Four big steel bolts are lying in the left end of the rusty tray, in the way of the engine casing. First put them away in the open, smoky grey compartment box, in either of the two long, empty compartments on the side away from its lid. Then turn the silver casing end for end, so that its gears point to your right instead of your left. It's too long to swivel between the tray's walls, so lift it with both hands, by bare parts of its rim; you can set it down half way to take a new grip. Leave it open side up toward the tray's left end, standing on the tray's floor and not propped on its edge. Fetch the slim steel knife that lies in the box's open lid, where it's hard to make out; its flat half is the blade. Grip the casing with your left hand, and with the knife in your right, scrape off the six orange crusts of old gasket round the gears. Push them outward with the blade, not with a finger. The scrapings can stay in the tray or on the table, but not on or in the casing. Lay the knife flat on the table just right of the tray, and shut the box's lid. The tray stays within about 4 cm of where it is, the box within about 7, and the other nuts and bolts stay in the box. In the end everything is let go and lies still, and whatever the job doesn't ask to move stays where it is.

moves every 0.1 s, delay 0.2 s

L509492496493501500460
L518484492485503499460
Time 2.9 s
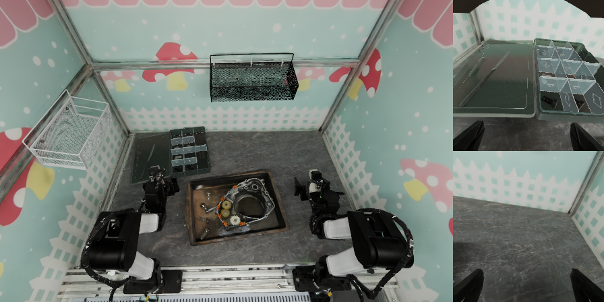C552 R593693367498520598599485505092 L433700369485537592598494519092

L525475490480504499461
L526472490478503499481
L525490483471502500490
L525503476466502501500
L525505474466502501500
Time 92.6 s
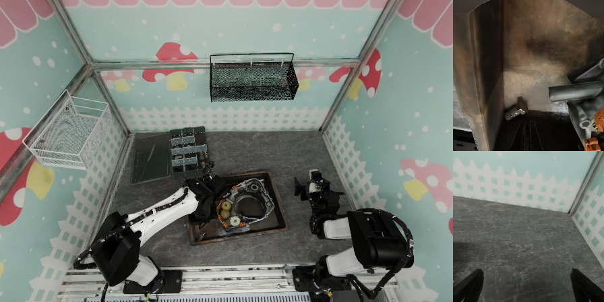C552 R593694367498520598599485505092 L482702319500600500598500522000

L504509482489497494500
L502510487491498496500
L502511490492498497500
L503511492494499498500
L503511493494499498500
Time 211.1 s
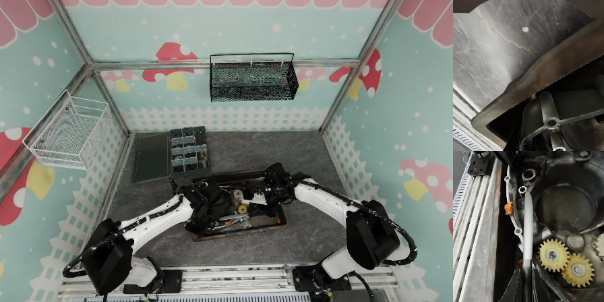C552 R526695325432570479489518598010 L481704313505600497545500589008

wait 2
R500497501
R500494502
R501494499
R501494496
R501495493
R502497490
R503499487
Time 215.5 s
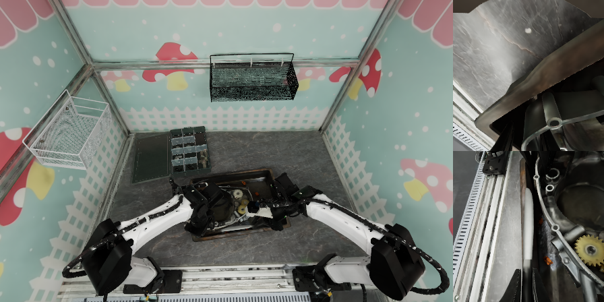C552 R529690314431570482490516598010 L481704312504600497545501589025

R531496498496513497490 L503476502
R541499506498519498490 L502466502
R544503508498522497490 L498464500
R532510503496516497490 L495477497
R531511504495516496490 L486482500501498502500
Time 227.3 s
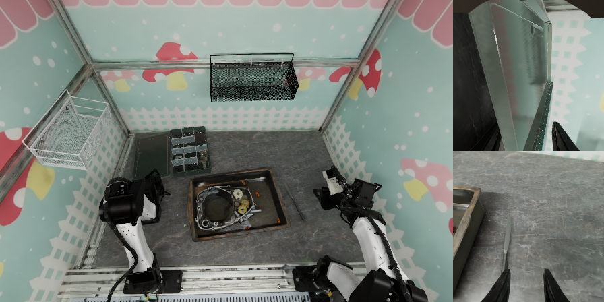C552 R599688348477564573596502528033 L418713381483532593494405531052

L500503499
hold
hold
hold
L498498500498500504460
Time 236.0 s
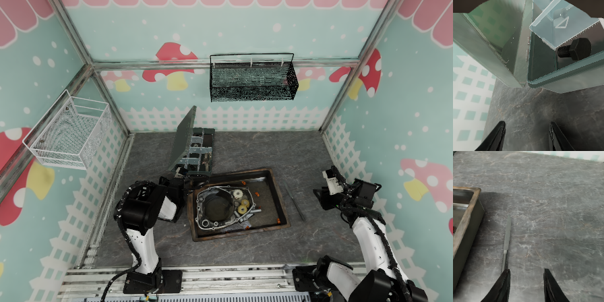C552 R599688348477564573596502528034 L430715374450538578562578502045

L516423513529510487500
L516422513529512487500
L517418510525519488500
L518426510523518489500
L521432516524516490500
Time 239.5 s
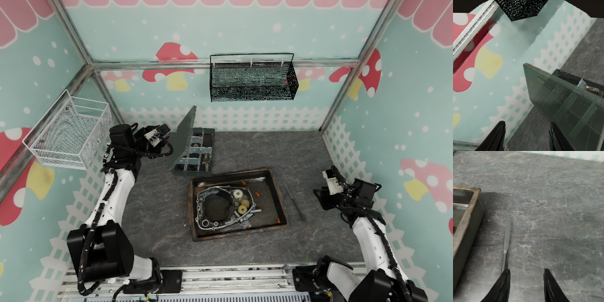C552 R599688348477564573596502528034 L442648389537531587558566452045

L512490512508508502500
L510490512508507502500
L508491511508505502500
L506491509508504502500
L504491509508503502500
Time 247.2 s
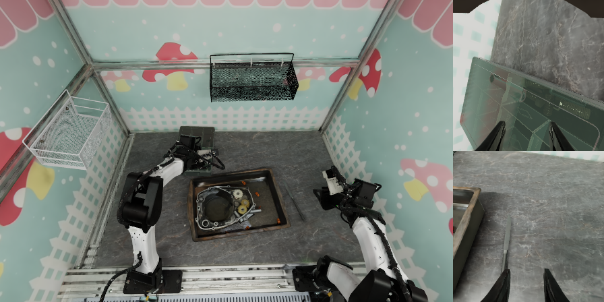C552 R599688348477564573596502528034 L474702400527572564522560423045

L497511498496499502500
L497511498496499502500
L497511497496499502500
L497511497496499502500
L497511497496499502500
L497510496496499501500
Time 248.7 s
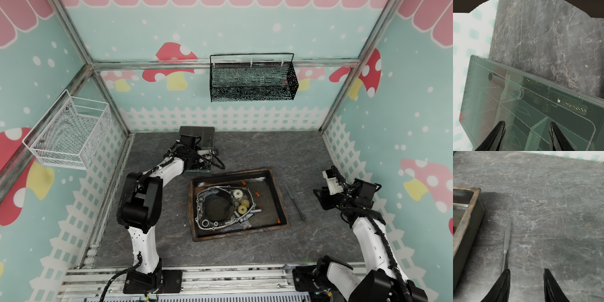C552 R599688348477564573596502528034 L472700396525574562521558421045

L474454481507502496500
L470465472503503497500
L477465478504503497500
L479460479506503497500
L479460476506504497500
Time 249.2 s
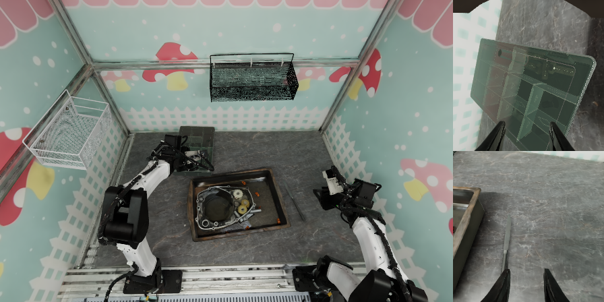C552 R599688348477564573596502528034 L460693389523575562523558422045

L475462472505504497500
L478463477505503496500
L482465480506503497500
L488469482505504497500
L489471482505504497500
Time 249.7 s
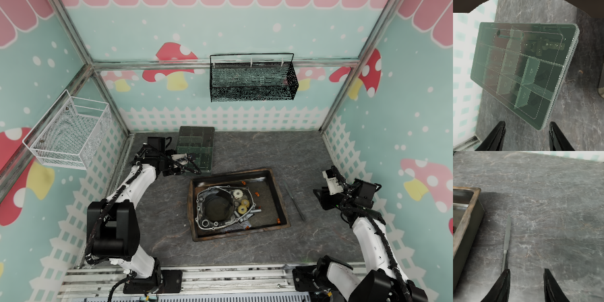C552 R599688348477564573596502528034 L450688381522577560523556420045

L490470485506503497500
L493470487507503497500
L496470489507503497500
L497471491508503496500
L497471491508503496500
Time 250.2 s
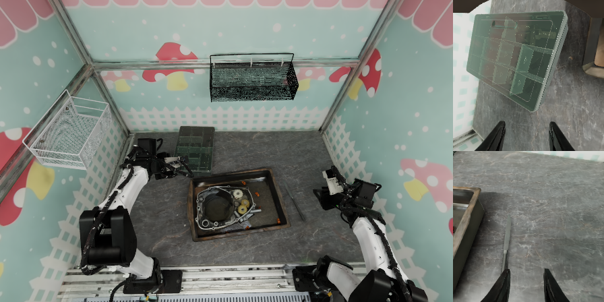C552 R599688348477564573596502528034 L444687375522579557522553418045

L497471492508503497500
L497471492508503497500
L499471494508503497500
L501472496508502497500
L503472498509502497500
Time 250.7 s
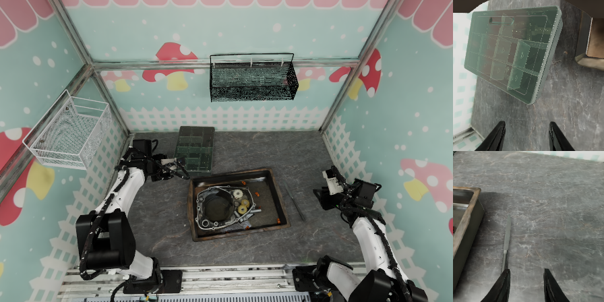C552 R599688348477564573596502528034 L442687372523580556522552417045

L504471499509502497500
L504471499510502497500
L504471499510502497500
L503474500509502497500
L502482502507501498500
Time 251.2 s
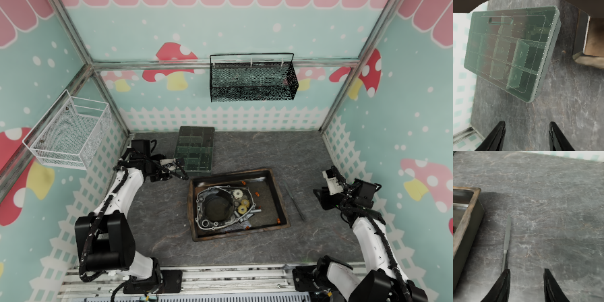C552 R599688348477564573596502528034 L442684371524579557521553418045

L501492503504501499500
L500497503
L499499502
hold
hold
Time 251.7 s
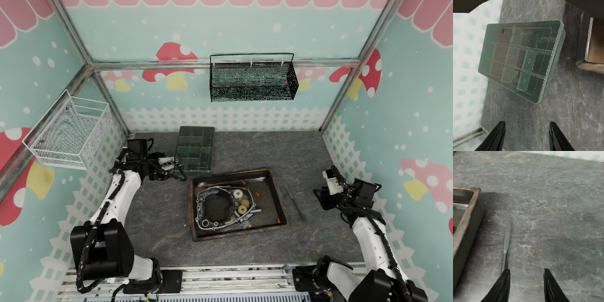C552 R599688348477564573596502528034 L443680372526575561521557421045

hold
hold
hold
hold
hold
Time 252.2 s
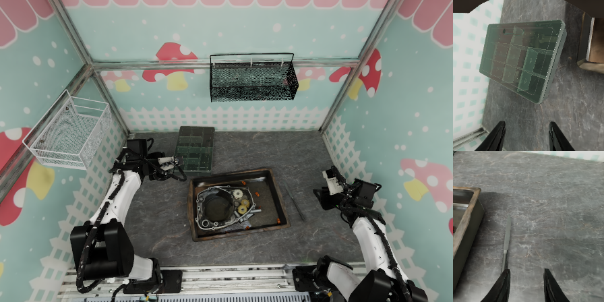C552 R599688348477564573596502528034 L442679372526574561521558421045

hold
hold
hold
hold
hold
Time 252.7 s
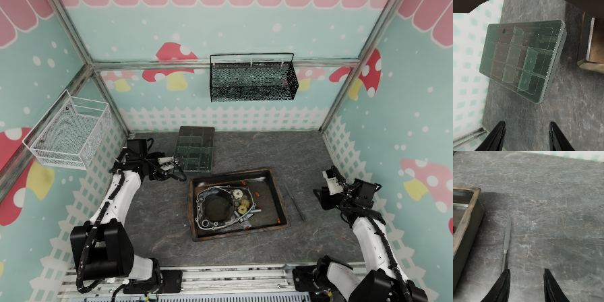C552 R599688348477564573596502528034 L442679372526574561521558421045

hold
hold
hold
hold
hold
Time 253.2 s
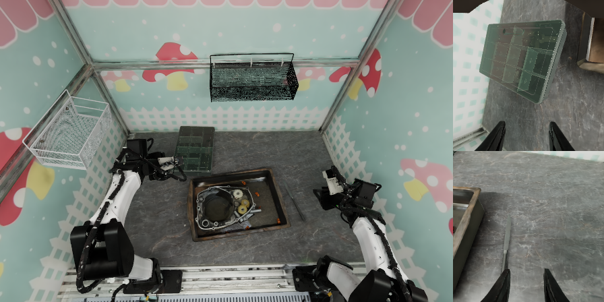C552 R599688348477564573596502528034 L442679372526574561521558421045

done
